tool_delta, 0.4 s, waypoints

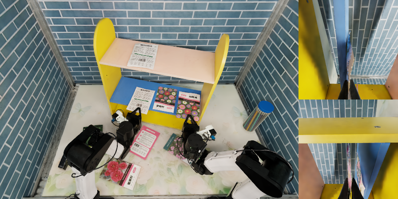R 200 696 469, 12 -1 99, 0 100 1, 4. L -50 733 540, 26 1 97, -1 -100 2, 4. Camera 882, 1 77 64, 100 -1 0

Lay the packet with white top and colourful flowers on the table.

R497497499500499498496 L500529492501501502496
